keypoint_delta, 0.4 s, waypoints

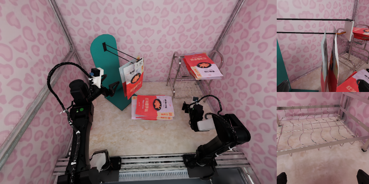R 424 765 543, 24 28 93, 97 -7 -23, 94. L -150 429 466, 59 1 80, 80 -1 -59, 94. Camera 870, 0 75 66, 100 0 0

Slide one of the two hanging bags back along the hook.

R500500500 L554492579500502501499503500
